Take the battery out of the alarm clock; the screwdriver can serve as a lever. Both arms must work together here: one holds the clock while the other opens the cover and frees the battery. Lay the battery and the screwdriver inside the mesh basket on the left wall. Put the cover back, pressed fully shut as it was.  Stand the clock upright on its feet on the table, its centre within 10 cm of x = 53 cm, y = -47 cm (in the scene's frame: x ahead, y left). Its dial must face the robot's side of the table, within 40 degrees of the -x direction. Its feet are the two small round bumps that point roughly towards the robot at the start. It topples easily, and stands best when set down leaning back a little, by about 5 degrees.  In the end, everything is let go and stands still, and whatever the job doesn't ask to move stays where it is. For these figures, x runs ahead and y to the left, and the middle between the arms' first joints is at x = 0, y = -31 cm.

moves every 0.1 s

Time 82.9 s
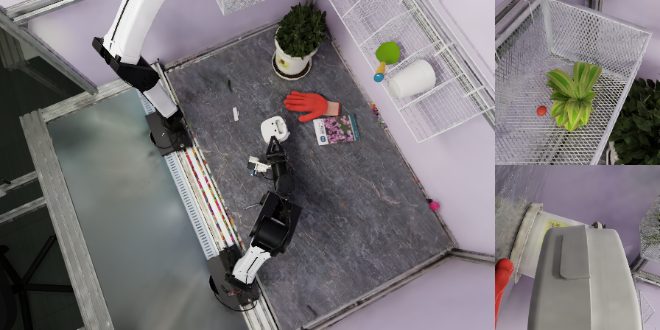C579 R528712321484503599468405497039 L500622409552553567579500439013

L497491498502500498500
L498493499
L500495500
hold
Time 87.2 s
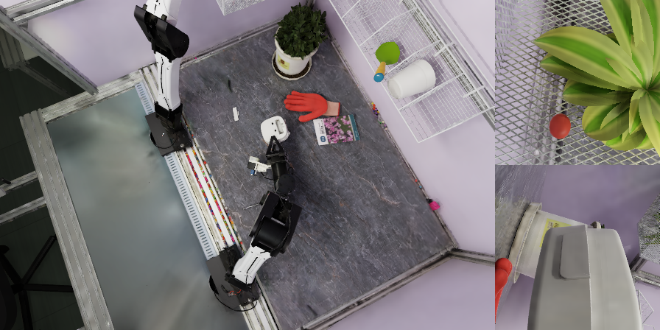C579 R528712321484502599468405497039 L503653433553578533554499416019

L500499500500500500512
hold
hold
hold
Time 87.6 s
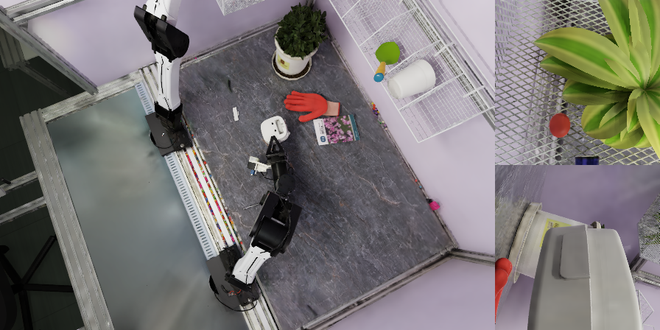C579 R528712321484502599468405497039 L503653433553578533554499416031

L501488501503499495500
L501474501506498491500
L501459499509497486500
L500443494512496482500
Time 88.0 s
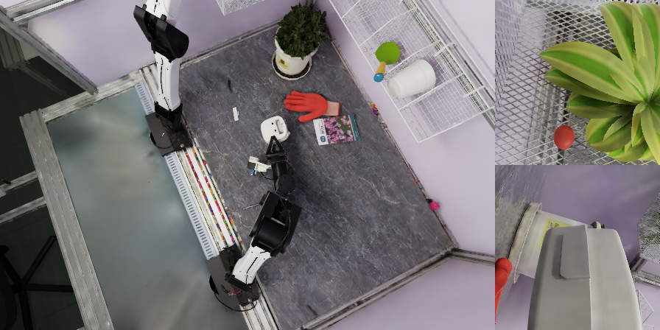C579 R528712321484502599468405497039 L504652434554576535555499416031

L494424482515492478500
L490412473517488476500
L492426451514489480508
L495445435511490485508
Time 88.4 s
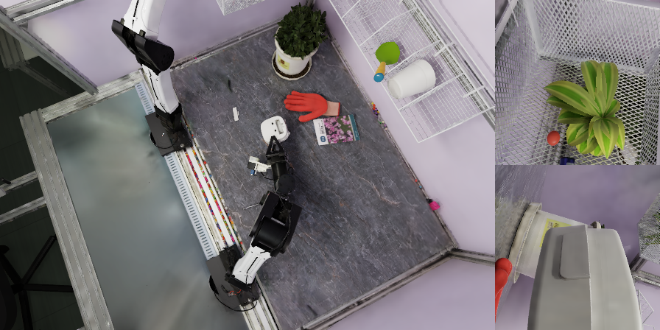C579 R528712321484502599468405497039 L502631423563560549561500421036

L498473423505493492511
L497490424502493496507
L491512433500495500500
L487529439498496504500
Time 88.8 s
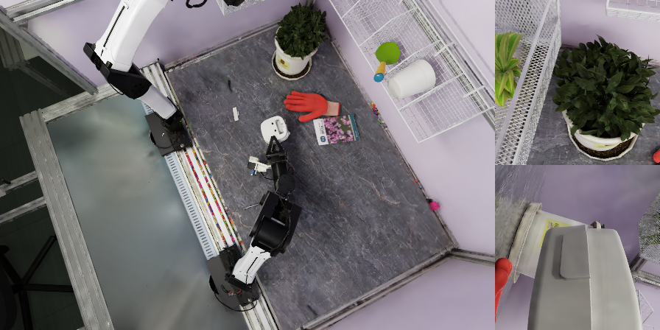C579 R528712321484502599468405497039 L503631394565559547558500419044

L481546452497498508505
L479555461496501510505
L478564468495504511516
L479566470495506512513
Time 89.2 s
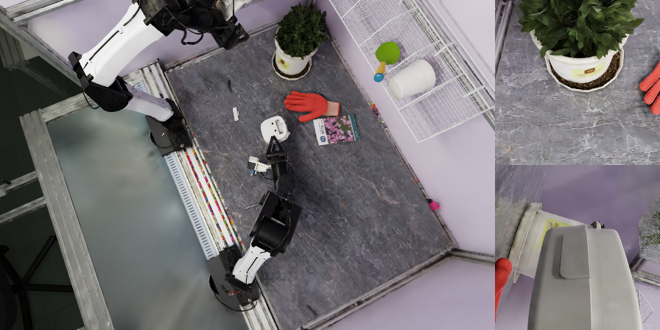C579 R528712321484502599468405497039 L497652378557573538554503416057

L481566468496508511519
L483565466496510511513
L484566467496511511516
L485566468496511511509
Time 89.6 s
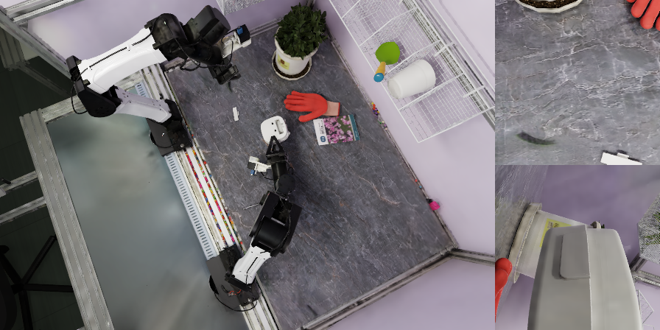C579 R528712321484502599468405497039 L490676366547585525543504410079

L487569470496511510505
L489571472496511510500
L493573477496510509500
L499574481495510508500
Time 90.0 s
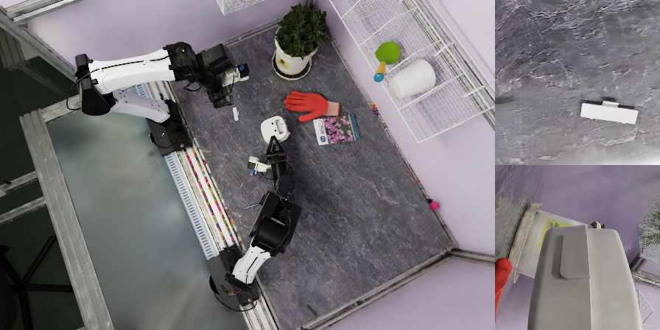C579 R528712321484502599468405497039 L485698357535592516532504405081

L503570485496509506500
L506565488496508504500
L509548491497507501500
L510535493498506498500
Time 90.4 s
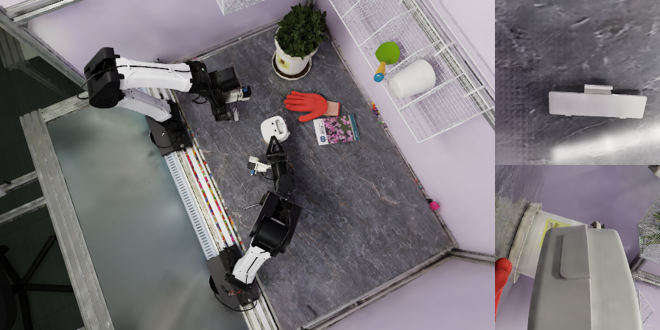C579 R528712321484502599468405497039 L483723352523597507523501403081

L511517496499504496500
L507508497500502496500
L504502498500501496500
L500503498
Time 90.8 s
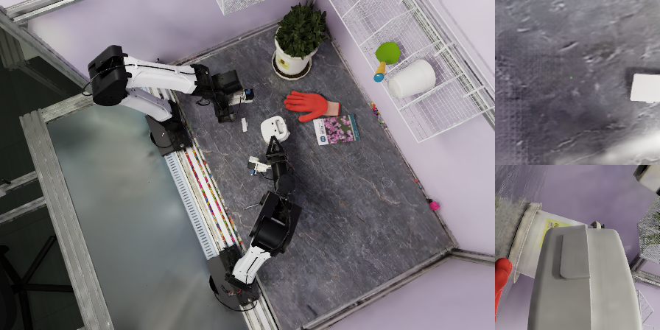C579 R528712321484502599468405497039 L486725352526596507521501402081

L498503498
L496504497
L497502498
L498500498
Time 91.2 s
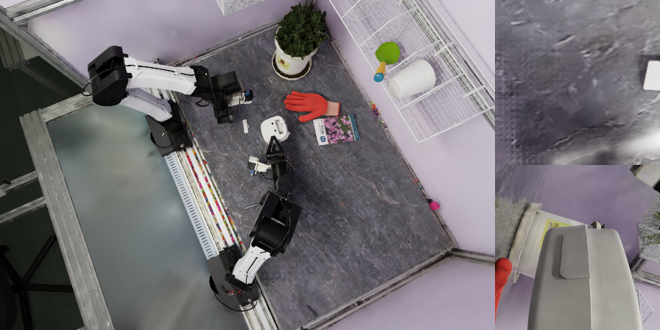C579 R528712321484502599468405497039 L485726352526596506520501402081

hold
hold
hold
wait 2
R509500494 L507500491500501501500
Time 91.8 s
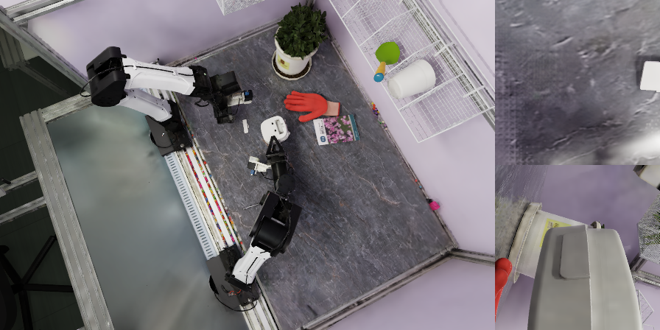C579 R528712321484502599468405497039 L485726351527596506520500402081

R518500489 L514500481500502501500
R524500483 L521500474500502501500
R529499480 L527497475501500499500
R523499482 L529494481501498498500
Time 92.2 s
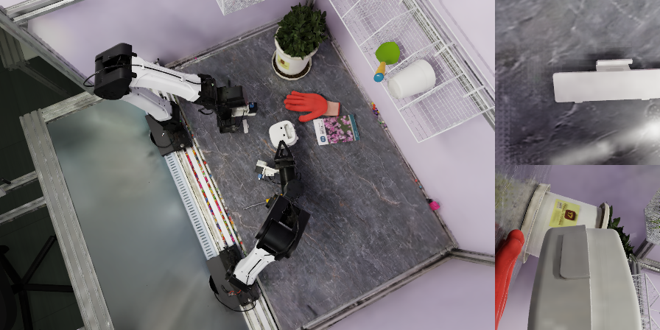C579 R537712317486503599468405498039 L489727341525597501511499401081

R515498485 L527493485502497497500
R505498491500497500490 L519494494502495498500
R499498495500497500490 L513495500502495498500
R497498498 L509496505502495499500
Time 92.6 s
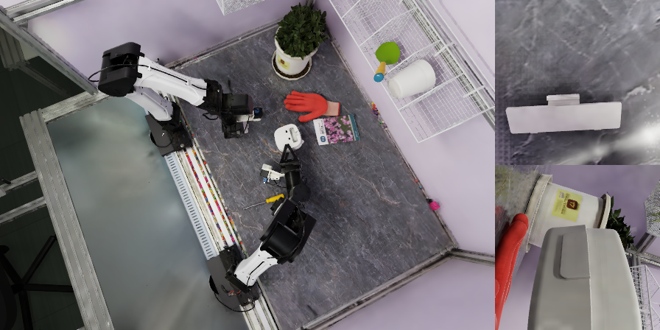C579 R540712314485502599468405498039 L493727337526596501512498401081

R497499499 L508496506502496499500
R498500499 L508496506502497499500
R498500499 L508496505503497499500
L506497505502498499500
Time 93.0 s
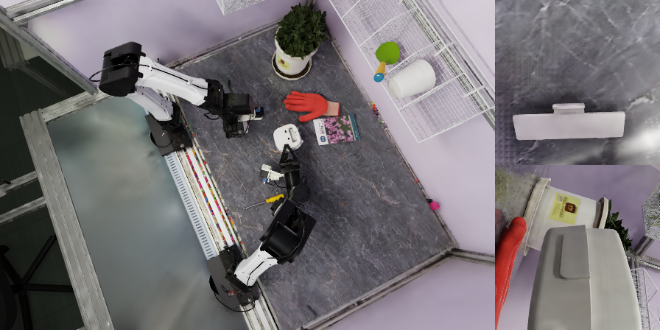C579 R540712314484502599468405497039 L495726337527596503514499401081

L503499504
L500500502
hold
hold
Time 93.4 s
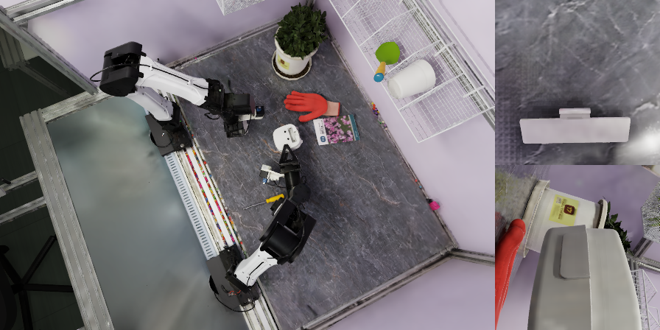C579 R539712314484502599468405497039 L495726338527596504514500401081

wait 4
L510503502500499500500
L521506505
L522510505
L518512504500499498500
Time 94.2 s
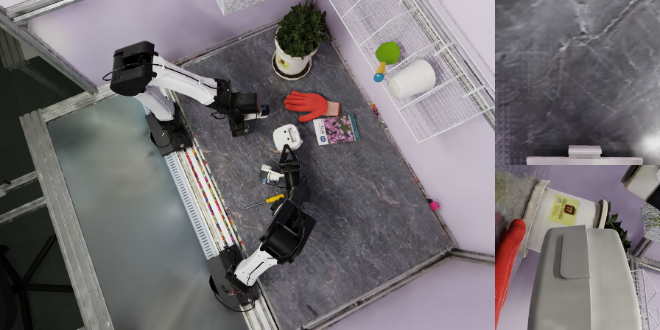C579 R539712314484502599468405497039 L500728340525597505517500401081

L509509501
L505506500
L501504499
L498504499
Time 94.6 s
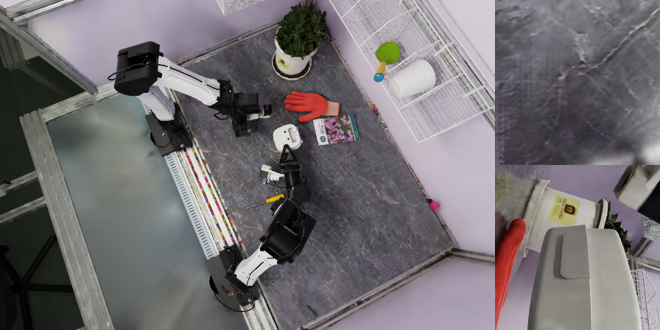C579 R539712314484502599468405497039 L502729340528596505517500401081

L497507499
L496510500
L495513500
L494516499
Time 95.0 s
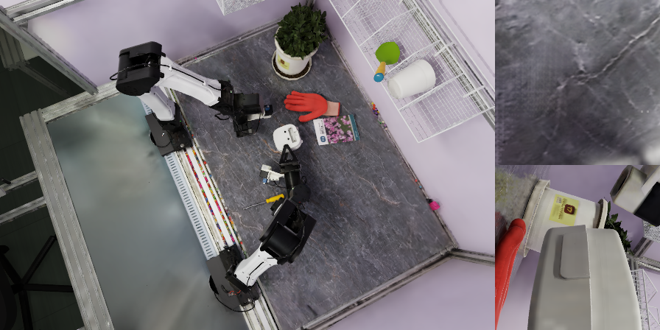C579 R539712314484502599468405497039 L503730340529596505517500401081

L492514499
L492512499
L493508499
L493507499
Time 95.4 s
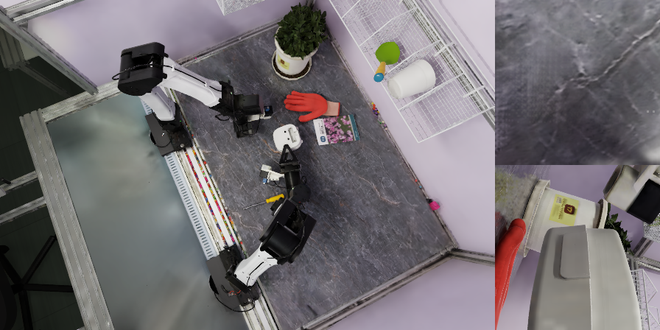C579 R539712314484502599468405497039 L504732340529595505517500401081

L492508499500501503495
L491508499500501503495
L492507499500501503494
L494504499500501502494
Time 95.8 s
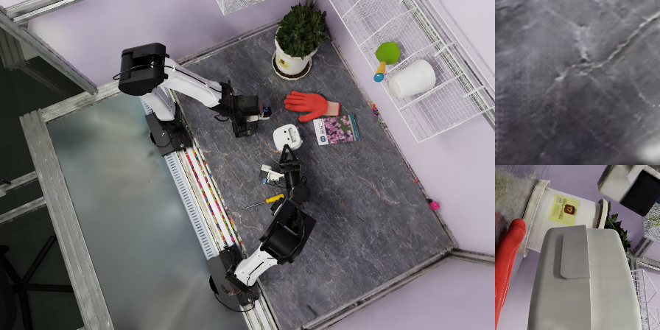C579 R539712314484502599468405497039 L502733340528596505517500401076

L498501499500501501494
L499500500500501500494
L499500500500500500494
L499500500500500500494
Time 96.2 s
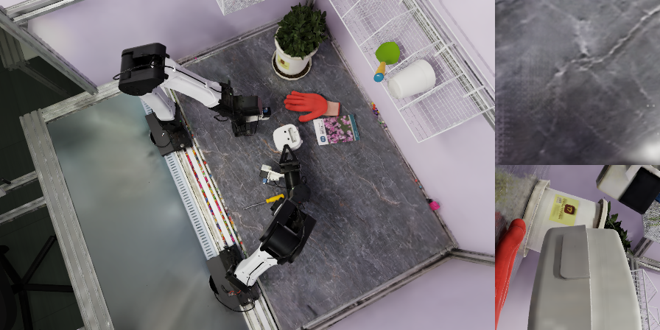C579 R539712314484502599468405497039 L501734340527596505517500401067

L500500500500500500494
L500499500500500500494
L500499500500500500494
L500499500500500500494
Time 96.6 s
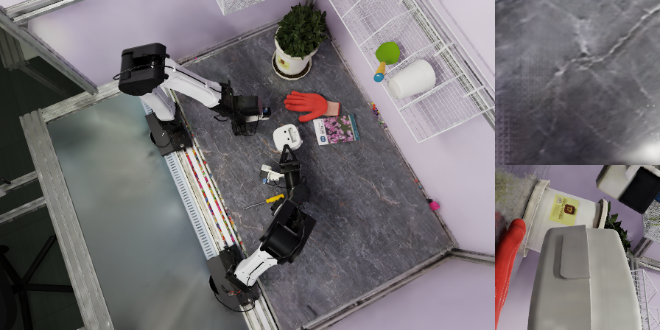C579 R539712314484502599468405497039 L501734340527596505517500401058

L500500500500500500494
L500500499500500500494
L500500500500500500494
L500500500500500500495
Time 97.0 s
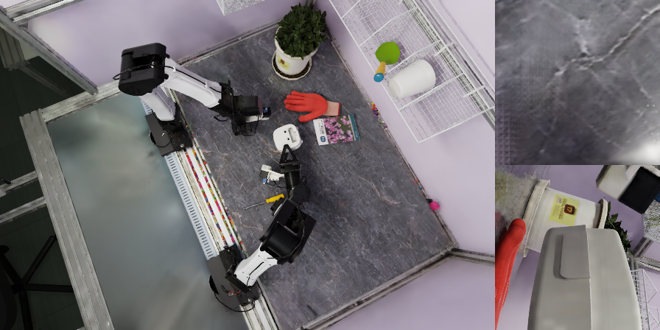C579 R539712314484502599468405497039 L501734340527596505517500401056

L500499500500500500507
hold
hold
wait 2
L501484499
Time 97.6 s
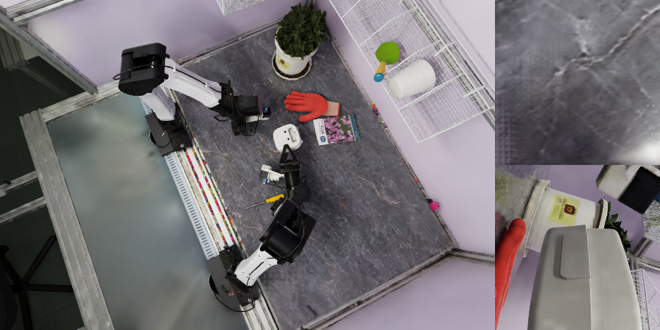C579 R539712314484502599468405497039 L501734340527596505517500401056

L501468499
L510444496499498499500
L521425492498497497500
L528420487497496499500
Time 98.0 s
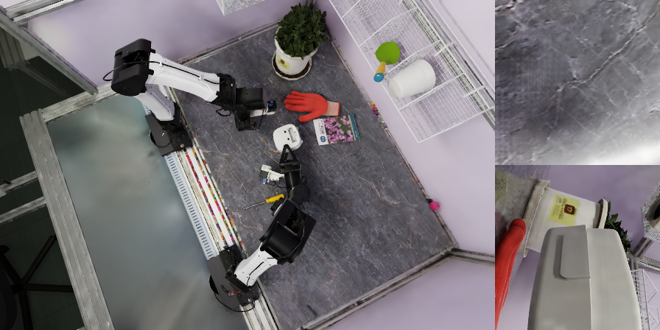C579 R539712314484502599468405497039 L507716339531595504517499401056

L526424483496494502500
L527443479495493505500
L530463476495492507500
L536486473495492508500
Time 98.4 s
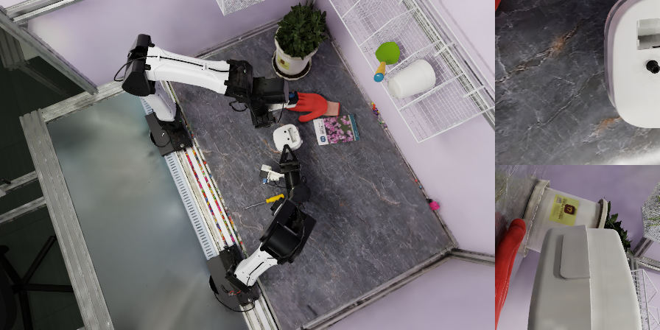C579 R539712314484502599468405497039 L522696332533594502521495402056

L542496471496492506500
L542501474496493504500
L540502477497493502500
L529505485497494501500
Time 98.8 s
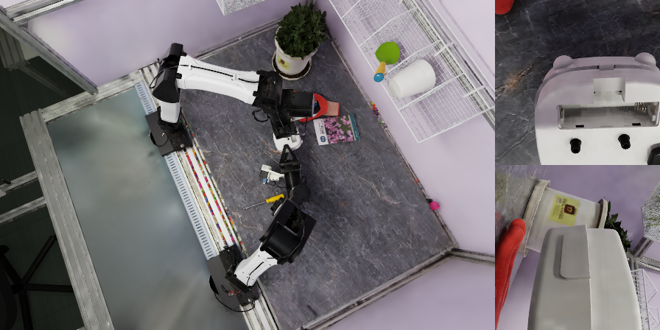C579 R539712314484502599468405497039 L535696325529596501525493403056

L521508490498495501500
L512512495499496501500
L511514497
L512515497
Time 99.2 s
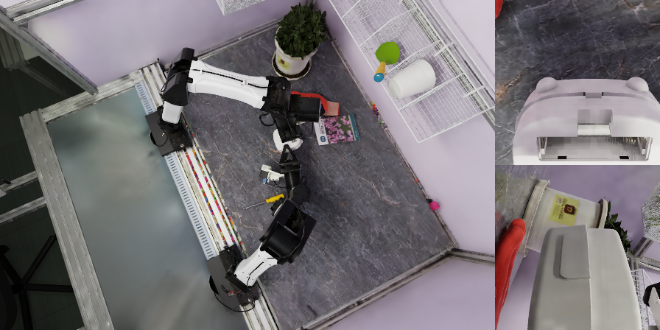C579 R539712314484502599468405497039 L539699323527596501528493404056

L513517498
L510515498
L507513499
L505508499
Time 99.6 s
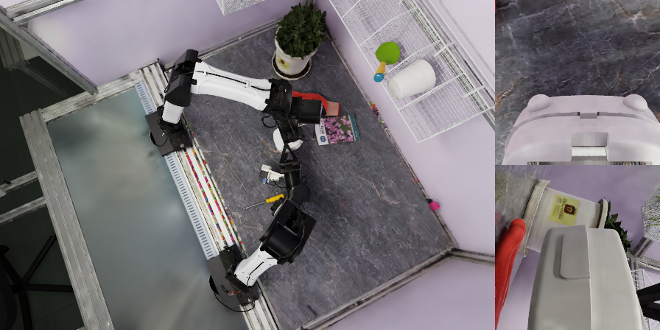C579 R539712314484502599468405497039 L541702323528596501528492404056

L504507499
L504507499
L503507499
L503506499
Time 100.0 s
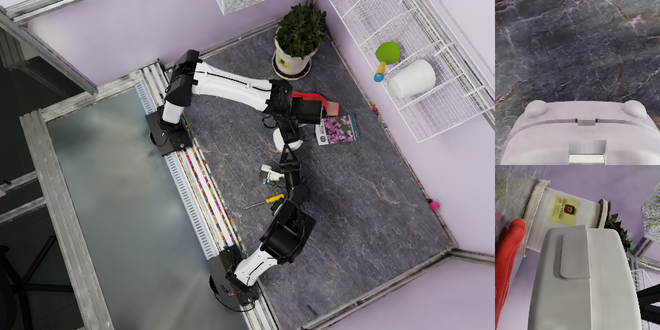C579 R539712314484502599468405497039 L542703323529596500529492405056

L502505500
L501502500
hold
hold
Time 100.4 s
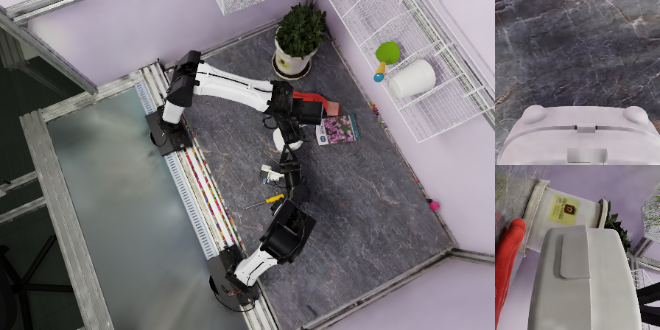C579 R539712314484502599468405497039 L542704322528596501529492405056

hold
L501502500
L502505500
L503507500
L503508500
L502506500
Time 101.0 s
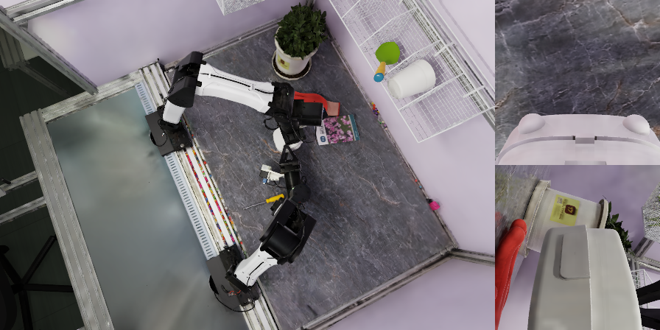C579 R539712314484503599468405497039 L543705322529596501529492405056

L501504500
L501502500
hold
R500498500
hold
R500498500
R500498500
R500498501
R500498501
R500498501
R500498501
R500498501
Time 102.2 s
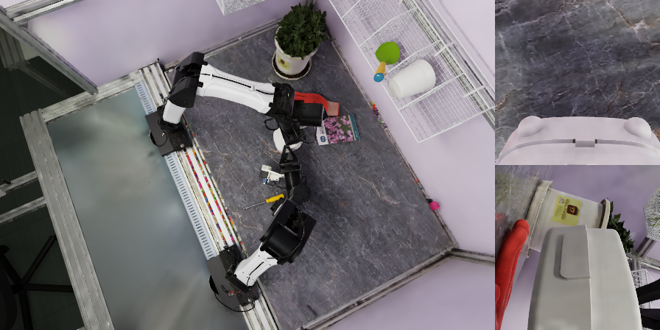C579 R540712314484503599468405498039 L543706322528596501529492405056

R500498501 L499500500500500500516
R500498500 L499500500500500500516
L499499500500500500510
hold
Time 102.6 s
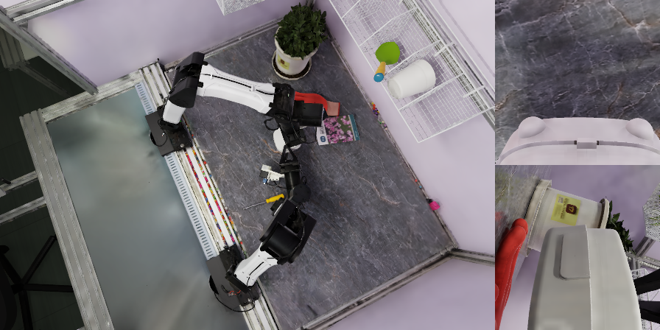C579 R540712314484503599468405498039 L543706322528596501529492405071

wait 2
L497493500
L495488500
L491483499500500499500
L488479499500500498500
L484476498501500496500
L482474498501499493500
